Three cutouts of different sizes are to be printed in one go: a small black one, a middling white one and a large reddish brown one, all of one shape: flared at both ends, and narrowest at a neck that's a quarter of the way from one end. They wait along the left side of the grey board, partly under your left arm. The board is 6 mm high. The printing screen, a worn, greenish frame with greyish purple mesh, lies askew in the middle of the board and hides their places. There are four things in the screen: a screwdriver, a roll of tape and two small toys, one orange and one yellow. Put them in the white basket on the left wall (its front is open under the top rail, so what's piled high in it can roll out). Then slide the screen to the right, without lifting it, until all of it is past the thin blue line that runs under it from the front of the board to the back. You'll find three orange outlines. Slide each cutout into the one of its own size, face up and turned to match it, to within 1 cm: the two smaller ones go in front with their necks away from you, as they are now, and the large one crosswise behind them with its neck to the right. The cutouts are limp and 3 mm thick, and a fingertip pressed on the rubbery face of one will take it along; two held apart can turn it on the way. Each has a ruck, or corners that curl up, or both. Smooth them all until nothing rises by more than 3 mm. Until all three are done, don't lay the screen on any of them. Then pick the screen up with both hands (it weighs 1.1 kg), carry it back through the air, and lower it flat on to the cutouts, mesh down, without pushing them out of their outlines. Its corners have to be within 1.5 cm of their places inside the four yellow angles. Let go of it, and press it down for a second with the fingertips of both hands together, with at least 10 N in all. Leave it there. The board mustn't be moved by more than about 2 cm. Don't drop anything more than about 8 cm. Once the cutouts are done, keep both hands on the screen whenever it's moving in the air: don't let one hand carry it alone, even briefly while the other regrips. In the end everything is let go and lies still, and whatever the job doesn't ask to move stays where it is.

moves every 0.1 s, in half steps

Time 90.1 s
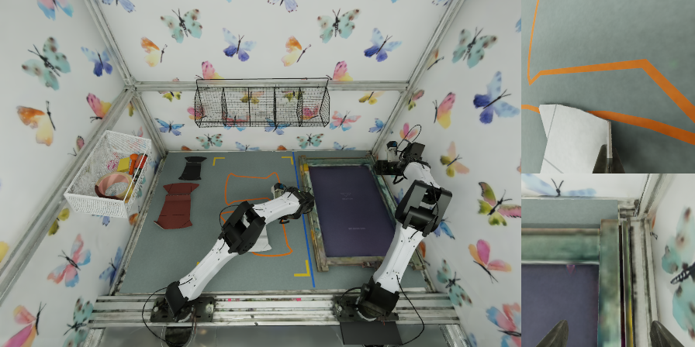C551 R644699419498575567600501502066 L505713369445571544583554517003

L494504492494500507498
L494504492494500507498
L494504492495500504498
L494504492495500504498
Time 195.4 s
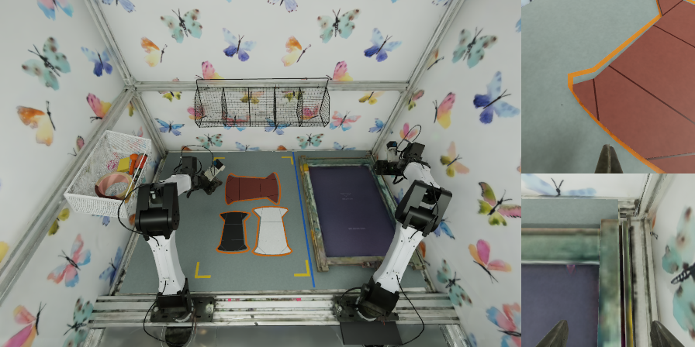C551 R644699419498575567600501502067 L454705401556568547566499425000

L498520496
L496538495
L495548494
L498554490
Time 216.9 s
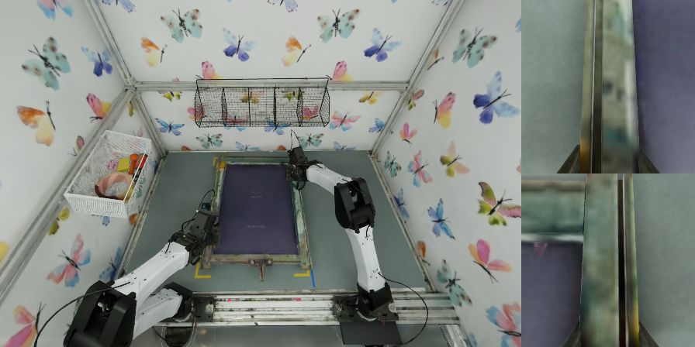C551 R540711416498583556600503500038 L450704340498581558600502501040

R465446539530498493490 L473486528524498495490
R477446540531498494490 L486486531524498495490
R480450542531498496490 L490490531525498497490
R485456543531498496490 L494492534525498497490
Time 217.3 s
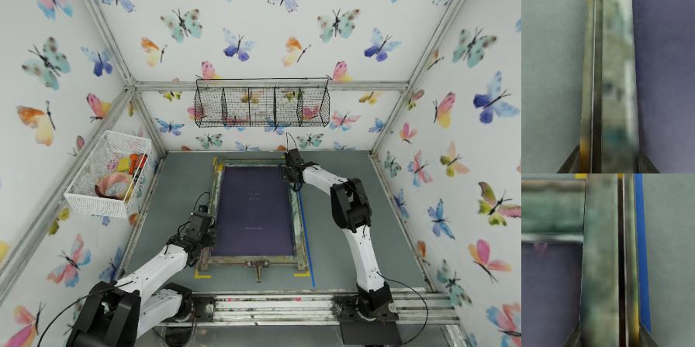C551 R538713416499583556600501500038 L448707340499581558600501501040

R486464542530498497490 L496496533525498497490
R487468537530498497490 L496496529523498498490
R489474532528498498490 L496498524522498499490
R487480524525498497490 L497498517520498500490
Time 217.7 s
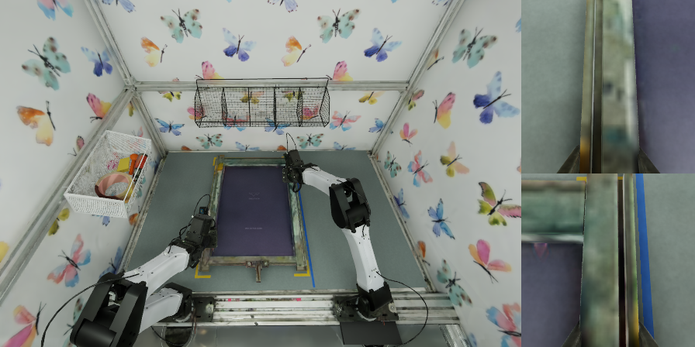C551 R538714418499581559600501500038 L448710342499580561600501501040

R488486517523498498490 L497500508519498498490
R490490511522498496490 L497500504516498497490
R492496506521498497490 L498500501514498498490
R494500505516500497490 L496500502513498500490
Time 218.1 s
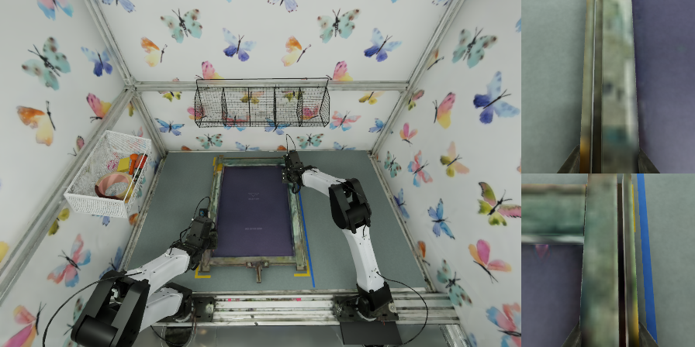C551 R538714418499578563600501501038 L448712341499578562600500502040

R495504503513500499490 L496502502513498500490
R495504503512500497529 L496502500513498499527
R495504503512500497529 L496502500511498499527
R495504503510500498525 L496502502511498499524
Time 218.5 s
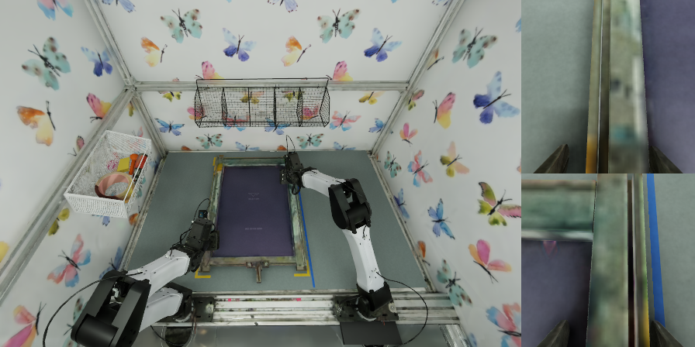C551 R536715418495578563600503504065 L446713341496577563600503504065

R503498505511504495500 L504496505509502496500
R509498505512506492500 L509494505510504493500
R511498506512508492500 L512494501507504492500
R513496505509510491500 L512494501506504490500
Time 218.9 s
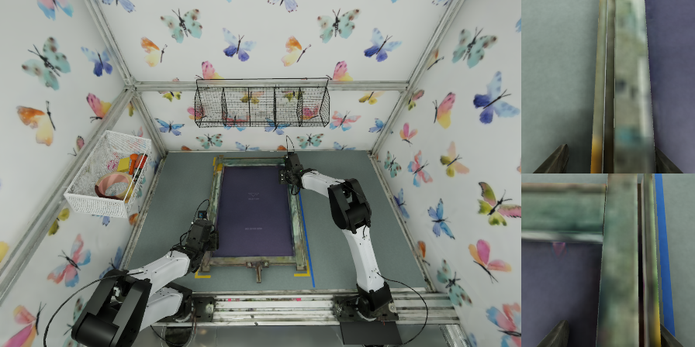C551 R534715418493576565600504506066 L446713341495576565600503504065

R517498503506510490500 L512494501505504491500
R516498501505508491500 L510494502504502494500
R516498501502506495500 L507496501
R516498501500506496500
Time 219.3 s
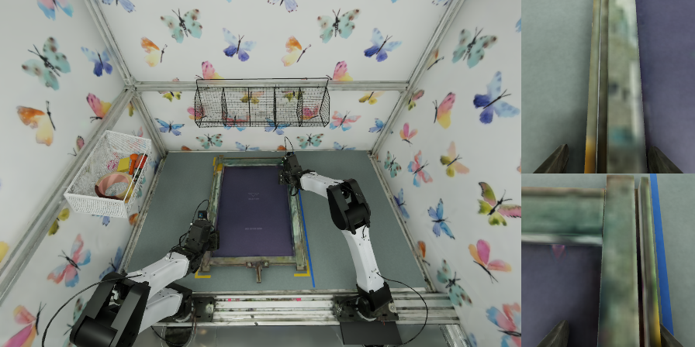C551 R534715418496574567600501504066 L447712341498575567600501503065

R513500500
R508500498
R505500497
R504500498
